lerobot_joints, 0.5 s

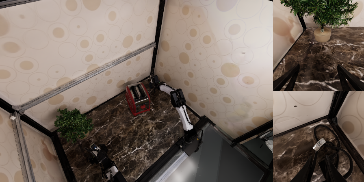R joints -11 145 117 -19 8 10, 628 -462 37, 64 -29 -71, -42 -91 -1, 31. L joints -2 89 23 41 -12 2, 384 347 82, 87 21 -44, 18 -98 -11, 95. Camera 8 247 1133, 47 -38 -80, -62 -79 1
{"right_j1.pos": -11.0, "right_j2.pos": 144.5, "right_j3.pos": 116.6, "right_j4.pos": -18.6, "right_j5.pos": 8.3, "right_j6.pos": 10.0, "right_grip.pos": 32, "left_j1.pos": -1.5, "left_j2.pos": 89.1, "left_j3.pos": 22.6, "left_j4.pos": 40.7, "left_j5.pos": -11.5, "left_j6.pos": 1.6, "left_grip.pos": 100}

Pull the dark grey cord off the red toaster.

{"right_j1.pos": -10.0, "right_j2.pos": 133.5, "right_j3.pos": 113.2, "right_j4.pos": -30.3, "right_j5.pos": 9.9, "right_j6.pos": 10.5, "right_grip.pos": 40, "left_j1.pos": -1.5, "left_j2.pos": 89.1, "left_j3.pos": 22.6, "left_j4.pos": 40.7, "left_j5.pos": -11.5, "left_j6.pos": 1.6, "left_grip.pos": 100}
